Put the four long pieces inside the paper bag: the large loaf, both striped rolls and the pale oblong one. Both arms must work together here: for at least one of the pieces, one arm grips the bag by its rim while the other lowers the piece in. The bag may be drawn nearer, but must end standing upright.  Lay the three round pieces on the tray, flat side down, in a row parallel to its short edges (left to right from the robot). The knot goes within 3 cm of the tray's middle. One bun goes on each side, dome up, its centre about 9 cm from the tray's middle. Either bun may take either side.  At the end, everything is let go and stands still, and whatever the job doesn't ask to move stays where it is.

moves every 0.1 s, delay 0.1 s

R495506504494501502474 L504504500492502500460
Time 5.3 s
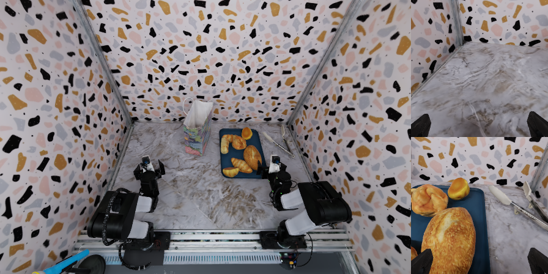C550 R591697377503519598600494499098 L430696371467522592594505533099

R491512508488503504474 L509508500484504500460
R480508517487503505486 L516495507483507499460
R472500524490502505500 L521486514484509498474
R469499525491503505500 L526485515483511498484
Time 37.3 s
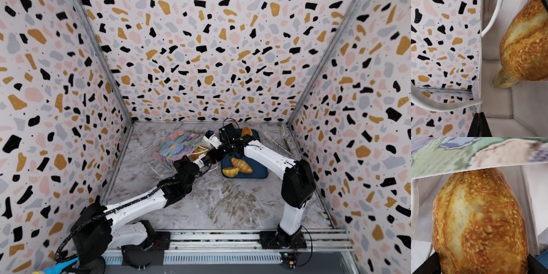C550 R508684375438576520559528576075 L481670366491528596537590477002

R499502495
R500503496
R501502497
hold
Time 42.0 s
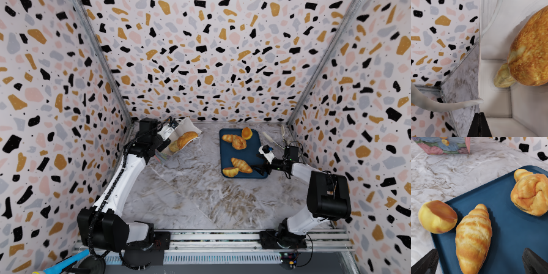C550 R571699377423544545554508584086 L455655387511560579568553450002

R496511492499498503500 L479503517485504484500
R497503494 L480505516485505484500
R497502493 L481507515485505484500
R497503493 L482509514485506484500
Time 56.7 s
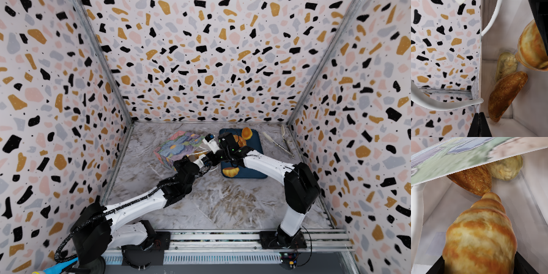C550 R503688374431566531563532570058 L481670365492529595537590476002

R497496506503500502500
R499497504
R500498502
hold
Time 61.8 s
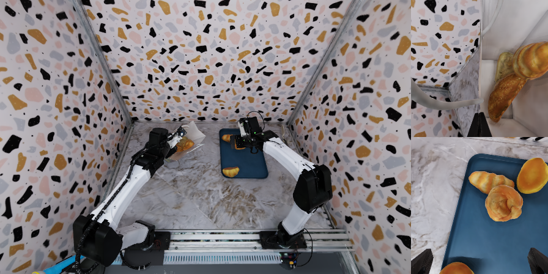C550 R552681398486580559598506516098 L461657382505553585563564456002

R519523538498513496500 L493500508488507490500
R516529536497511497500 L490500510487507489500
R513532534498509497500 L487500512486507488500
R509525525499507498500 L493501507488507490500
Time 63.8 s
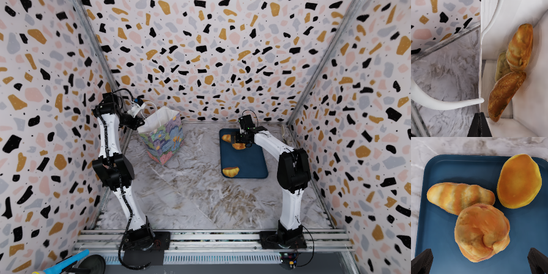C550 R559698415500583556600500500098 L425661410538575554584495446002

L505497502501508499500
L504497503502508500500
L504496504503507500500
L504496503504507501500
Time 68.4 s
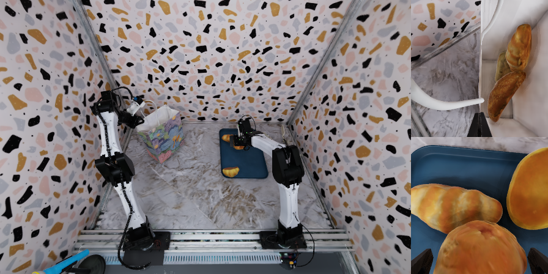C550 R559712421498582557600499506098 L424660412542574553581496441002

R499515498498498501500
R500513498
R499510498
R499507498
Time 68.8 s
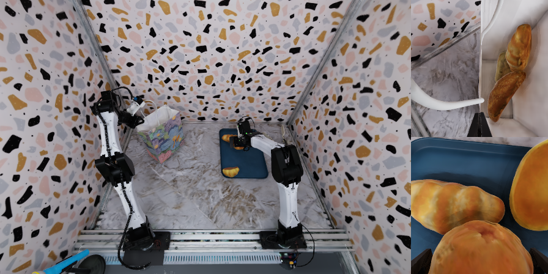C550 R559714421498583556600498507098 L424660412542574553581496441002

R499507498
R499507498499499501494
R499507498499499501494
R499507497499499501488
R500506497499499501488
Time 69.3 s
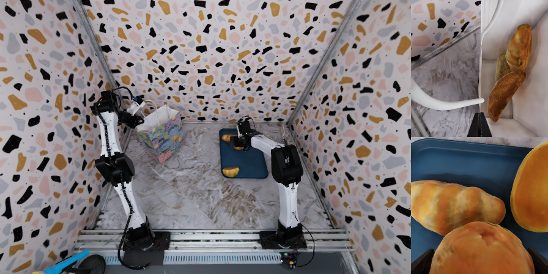C550 R559715421497583556600499507089 L424660412542574553581496441002

R500504498499499500488
R500502499499500500488
R500502499499500500488
R499502499499500500488
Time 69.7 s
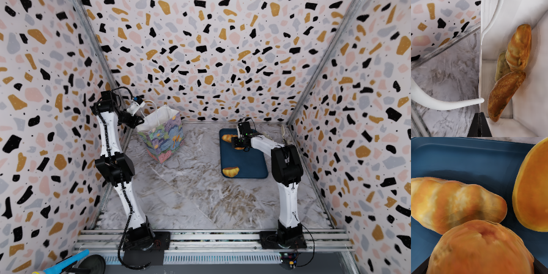C550 R559716421496583556600500508076 L424660412542574553581496441002

R500501499499500500488
R500501499499500500494
R500501499499500500494
R500501499500500500494
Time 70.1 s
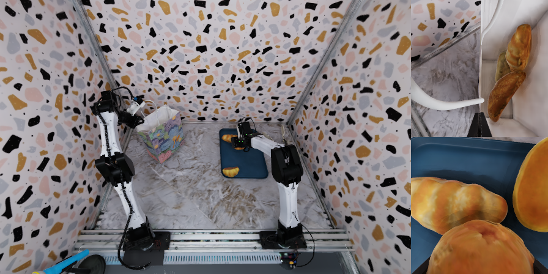C550 R559716421496583556600500508076 L424660412542574553581496441002

R500501499500500500504
hold
hold
hold
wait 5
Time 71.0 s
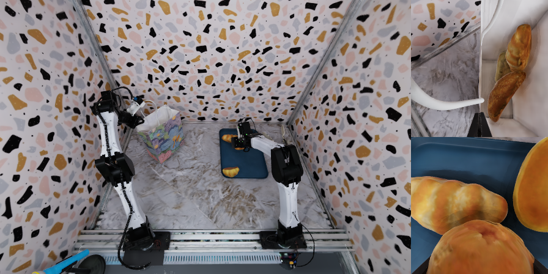C550 R559716421496583556600500508076 L424660412542574553581496441002

hold
R501490497498501500500
R501481495
R503473489498501501500
R506466483500501502500
R508466476502501501500
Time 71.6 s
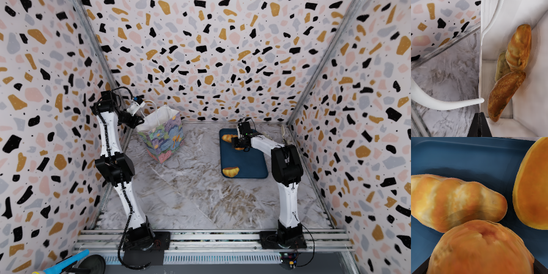C550 R559715419496584554600500508076 L424660412542574553581496441002

R509469473504500501500
R507475481506500501500
R504480492508499501500
R501481500509499502500
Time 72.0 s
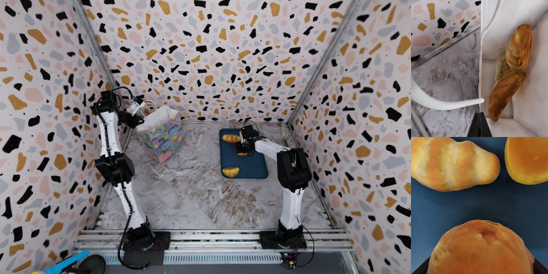C550 R562715409497587550600499508076 L424660412542574553581496441002

R500483506509499501500
R500485507507500501500
R500487507506500501500
R500487507505500501500
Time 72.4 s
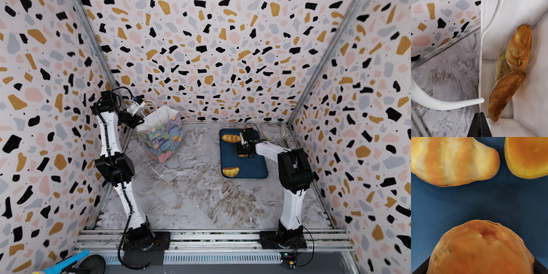C550 R563716408496585552600499509076 L424660412542574553581496441002

R500489507505500501500
R500492506504500501500
R500494506504500500500
R500494506504500500500
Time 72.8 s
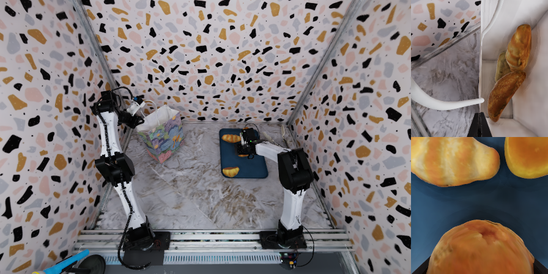C550 R562716408496585553600500509076 L424660412542574553581496441002

R500493506504500500500
R501493505503500500500
R501493505503500500500
R501493505503500500500
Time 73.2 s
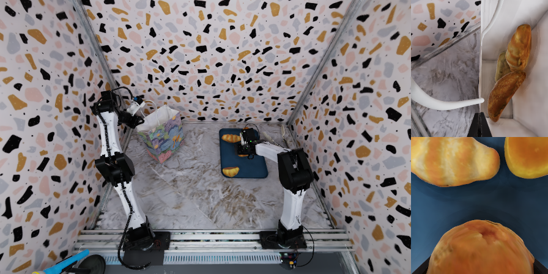C550 R562716408496584554600500509076 L424660412542574553581496441002

R501493505
R501494504
R501494504
R501495503
R501495502
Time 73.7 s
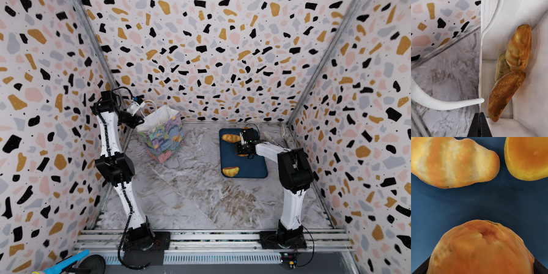C550 R562716409495584555600500509076 L424660412542574553581496441002

R500495502
R500496501
R500496501
R500496501
R500496501
R500496501
R500496501
R500497501
R500497501
R500497501
R500497501
R500497501
R500497501
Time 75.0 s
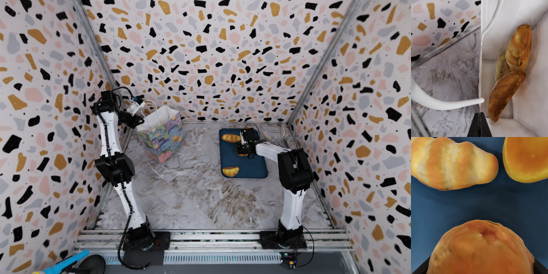C550 R563716409496583555600499509076 L424660412542574553581496441002

R500498500
R499498500
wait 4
R499500500500500500523
R499500500500500500523
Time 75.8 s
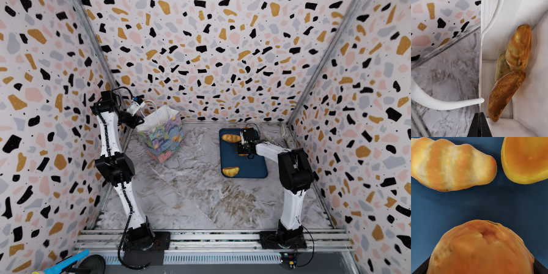C550 R563715409496583556600499509083 L424660412542574553581496441002

R500500500500500500515
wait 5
R500502497498500500500
R502504494497500499500
R502494488495499499500
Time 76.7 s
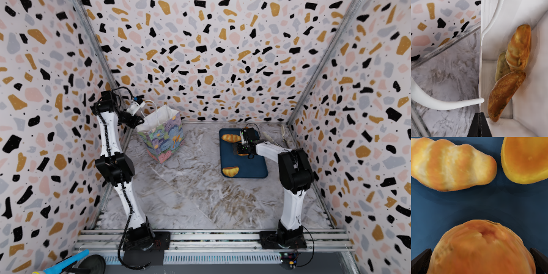C550 R563715409496583555600499509098 L424660412542574553581496441002

R502484483495498499500
R498465482497494499500
R494452484498490499500
R488455493499484498500
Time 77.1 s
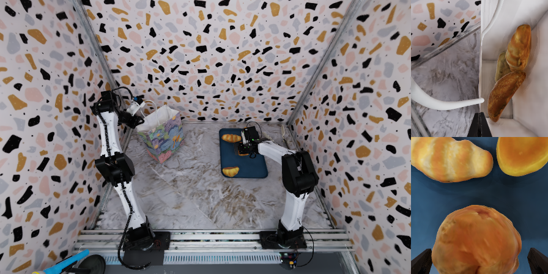C550 R564708405496585553599498510098 L424660412542574553581496441002

R483465500497479497500
R480484505495476496500
R479497507493473496500
R478511510492472495500
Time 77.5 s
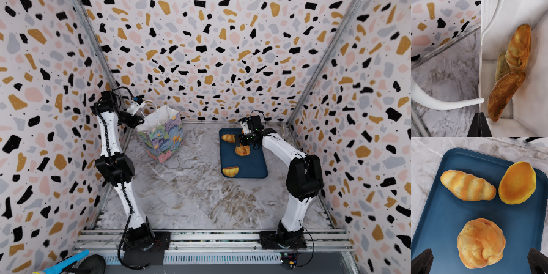C550 R559688410488581558596494529098 L424660412542574553581496441002

R478523511490471495500
R478527511491470495494
R480525513492470496494
R483524513494470497488
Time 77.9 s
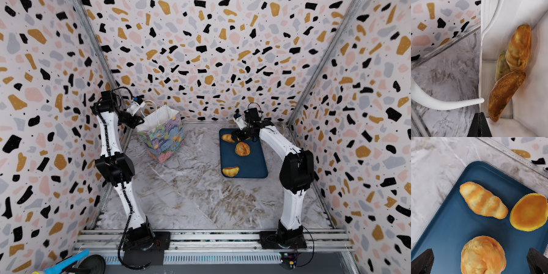C550 R553688415479583552586491550094 L424660412542574553581496441002

R484525514494471498488
R485529513495471498488
R485532512495470499492
R488536511495472499500
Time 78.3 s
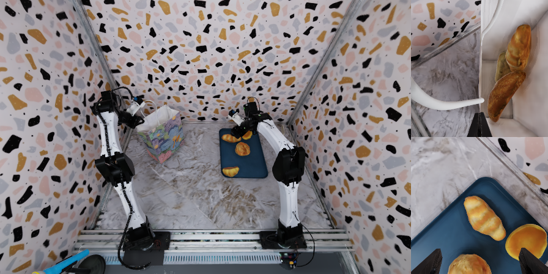C550 R549687423469582547570487570078 L424660412542574553581496441002

R490537510496474500500
R493535504495480501500
R495534501494484502500
R495532501495487502500
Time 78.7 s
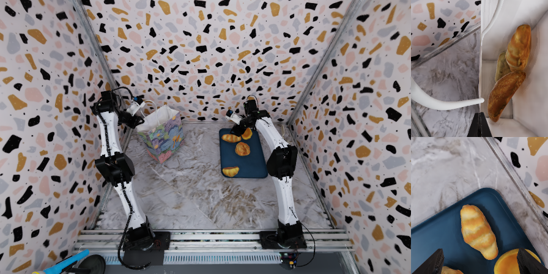C550 R548690429461582542554483582076 L424660412542574553581496441002

R495530503496489502500
R496532501495491502500
R496534500494492502500
R497535499493494502500
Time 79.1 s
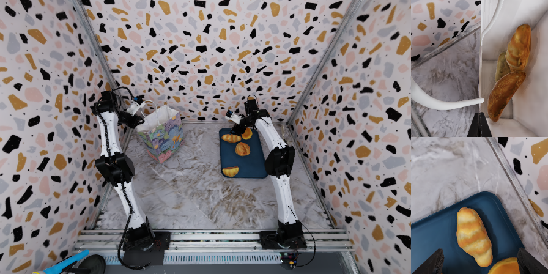C550 R547692432457580541547481586076 L424660412542574553581496441002

R497535499493495502500
R497535498492495503500
R497532496493496503500
R497529495493497503500
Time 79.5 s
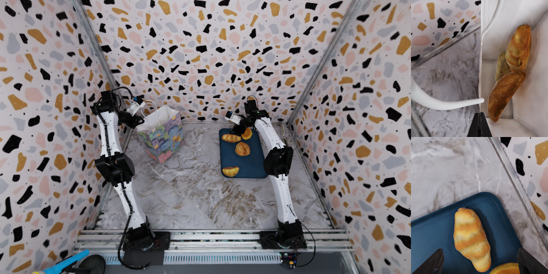C550 R547694433456580540545481587076 L424660412542574553581496441002

R497528494492497502500
R497521495494497502500
R496519496495497503500
R497525494493497502500
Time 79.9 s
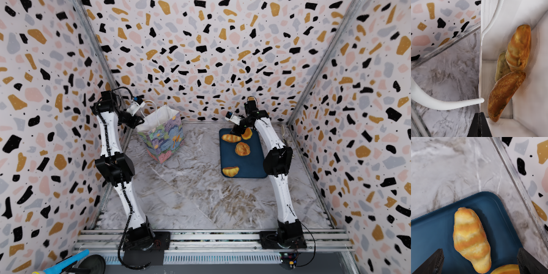C550 R547695433456580540544481588076 L424660412542574553581496441002

R498525495493498502500
R499520497495499501500
R500511498497500501500
hold
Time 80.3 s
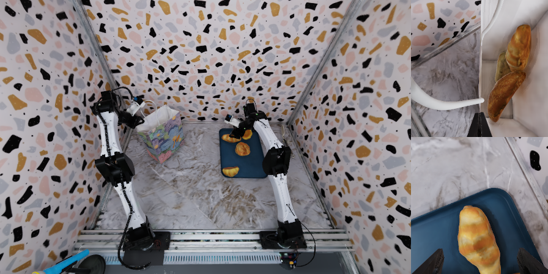C550 R547701432454582534543487589076 L424660412542574553581496441002

R499498499
R499496500
R500495501
R500492502
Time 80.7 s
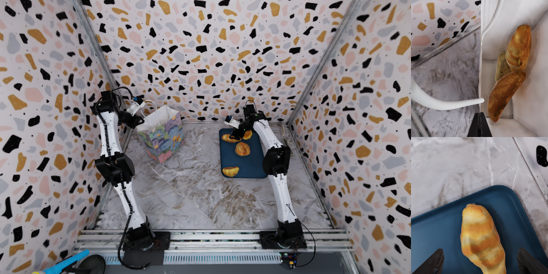C550 R547704431453582532543489590076 L424660412542574553581496441002

R500491502
R500492502
R500492501
R500493500
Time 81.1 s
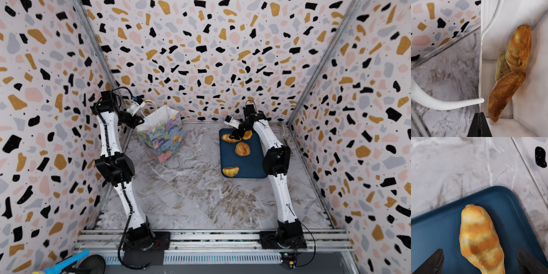C550 R547703432453582533543488590076 L424660412542574553581496441002

R500493500
R500493500
R500493501
R500494501
R500496500
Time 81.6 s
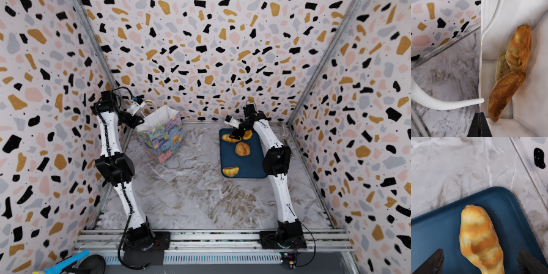C550 R547703432453582533543488590076 L424660412542574553581496441002

R500497500
R500498500
hold
R500502500
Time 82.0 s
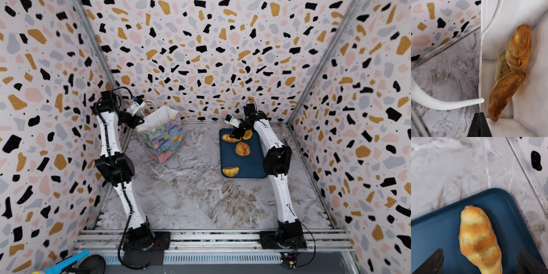C550 R547701432453581534543487589076 L424660412542574553581496441002

R500504500
R500504500
R496511505501500500500 L500496504506498505500
R491519510502500501500 L500493507512497511500
R489529511 L510485496515496515500
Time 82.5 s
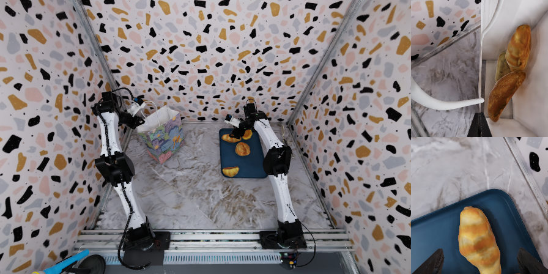C550 R547701433453580536543486589076 L425661411541573554581498441002

R490538510500500501500 L518481489516496518500
R490540506 L513480491514496516500
R489544504496499500500 L514479489514495516500
R489548503495499499500 L515480487515494517500
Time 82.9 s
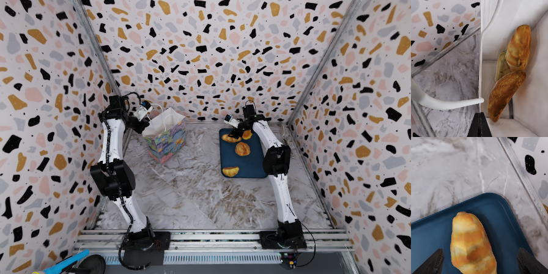C550 R545704435452579539544484588076 L432659406534573560580512441002

R490548501495499499500 L510481488514494516500
R492541501496499499500 L513482487514494517500
R493533501497499499500 L512483486515493517500
R495530501497499499500 L507485488514493515500
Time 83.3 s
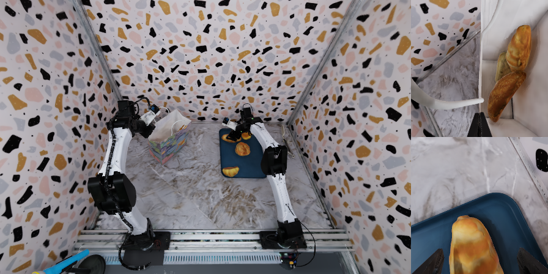C550 R543710436452579537544485589076 L441657399525570567577527443002

R496532500496499499500 L509486486515492516500
R495532499496499499500 L511487485515491517500
R495529500497499499500 L507488488514491515500
R495525500 L508489487515491515500
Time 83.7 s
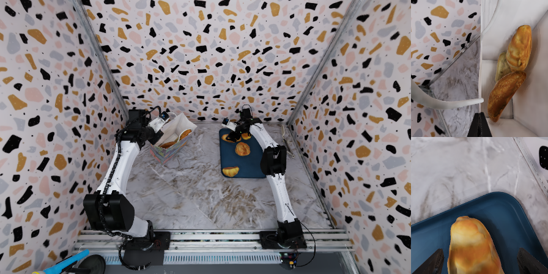C550 R543712436452580536544486589076 L450656392516565574572543446002

R496525499497500499500 L509491485516491515500
R496526499496500499500 L505490488514491513500
R496526498496499499500 L507492487515490514500
R497526498496499499500 L509493485516490515500
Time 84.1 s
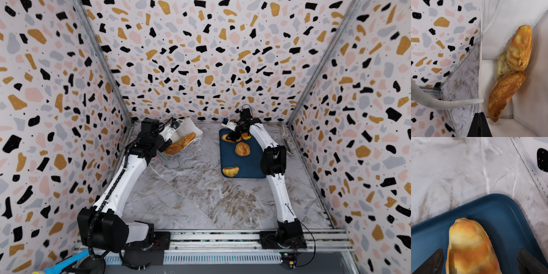C550 R543712436452579537544485589076 L458656386509559581566557451002

R497523497496499499500 L506492486515490513500
R498514498498500499494 L505495487514491511500
R499503500500500500494 L504497489512493509500
R500496501501500500488 L505498488511494508500
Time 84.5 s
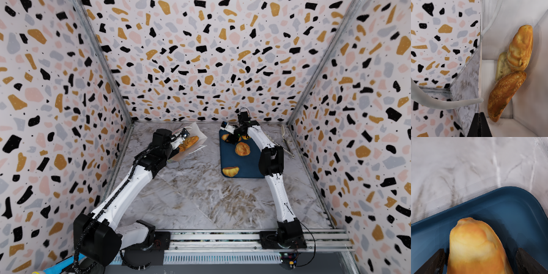C550 R542719435452581533543489590072 L465659380503551586559569457002

R501496501501500500488 L504498489510494507500
R501496501501500500488 L499497493508494505500
R501496501501500500488 L498497495506495504500
R501496501501500500488 L498498496505496503500
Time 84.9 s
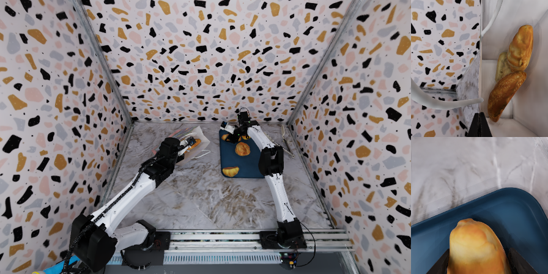C550 R542719435452581533543489590053 L470661376499546589554575462002

R501497501501500500488 L499499495504496503500
R501497501501500500488 L499499495504497503500
R501497501501500500494 L499500495504497502500
R501497500500500500494 L499501495503498502500
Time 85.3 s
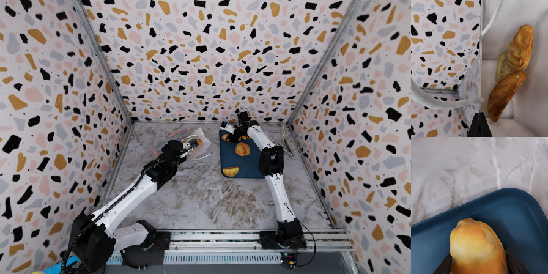C550 R542719436452581534543488590049 L471661375498544590552577463002

R501497500500500500494 L500502495503498502500
R501497500500500500504 L499501495502498501500
R501497500 L498500496
R500498500 L497500497
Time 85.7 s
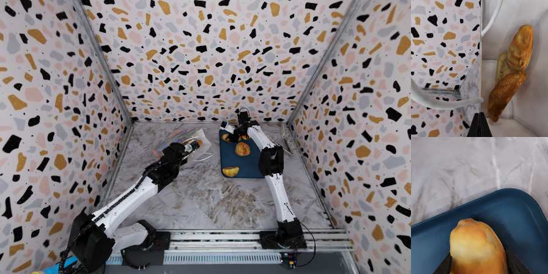C550 R542719436452581534543488590049 L472662374498543590550579464002

R500497500 L497500498
R500497500 L496500498
R500498500 L496499498
L496499498
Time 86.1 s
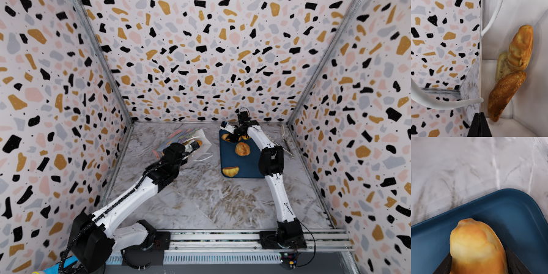C550 R542719436452581534543488590049 L472662374498543590550579464002

L497499498
L497499499
L497499499
L497499499
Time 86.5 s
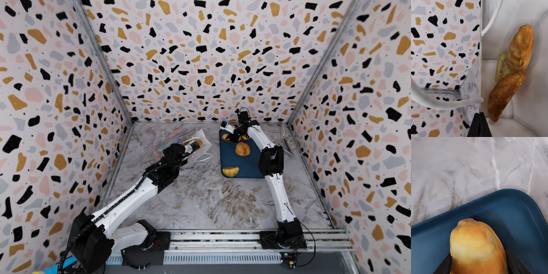C550 R542719436452581534543488590049 L473662373498542591550579464002

L497499500
L497499500
L498499500
L498499500
hold
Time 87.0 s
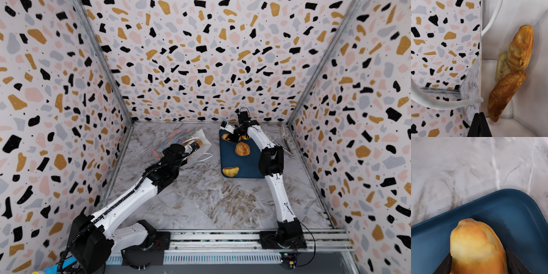C550 R542719436452581534543488590049 L472662373497542591551579465002

hold
hold
hold
R500487497497505502500
R500474495494509503500
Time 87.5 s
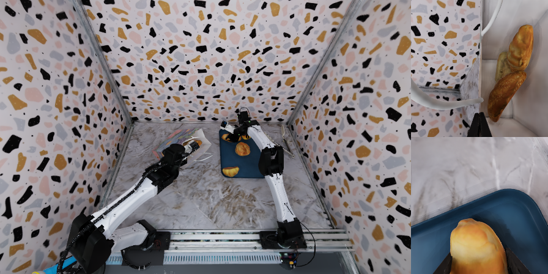C550 R542719435452581534543489589048 L472662373497542591551579465002

R498460492493513506500
R496447492494515507500
R495449488493516508500
R491448485492517509500
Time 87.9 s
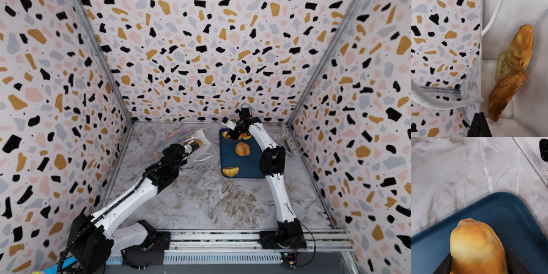C550 R542710434452581535553495585048 L472662373497542591551579465002

R489447483492518510500
R490456483492516509500
R490460480490517510500
R490462479489518510500
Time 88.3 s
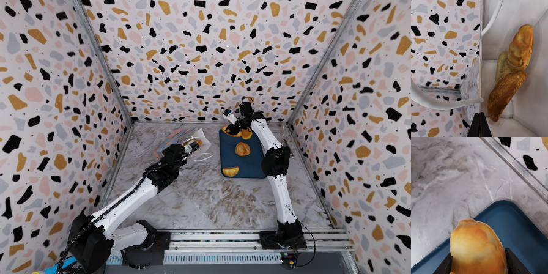C550 R539694431450578538565505576048 L472662373497542591551579465002

R492471481489516509500
R490468479489516510500
R488466476489518511500
R491473479490515509500
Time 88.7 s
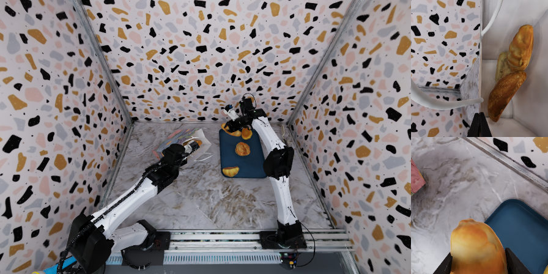C550 R536684425449577538576520562048 L472662373497542591551579465002

R488468478490515511500
R486466478490517513500
R490476481491514510500
R487474478490514511500
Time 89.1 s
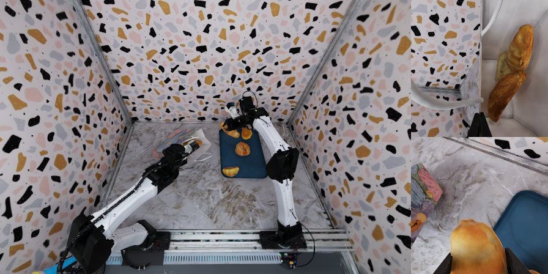C550 R533676419447576538581531550048 L472662373497542591551579465002

R485471477489515513500
R483472471486517515500
R481470468485518516500
R478470467484518517500
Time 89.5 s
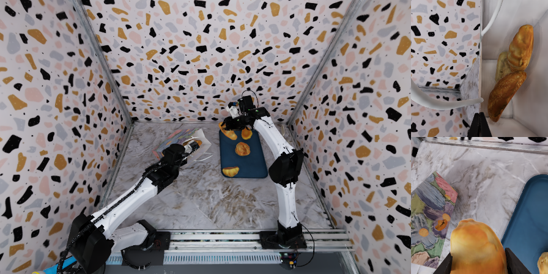C550 R529670411446576537584544533048 L472662373497542591551579465002

R477471469484518518500
R476476469483517518500
R476481470482516518500
R474484471482516518500
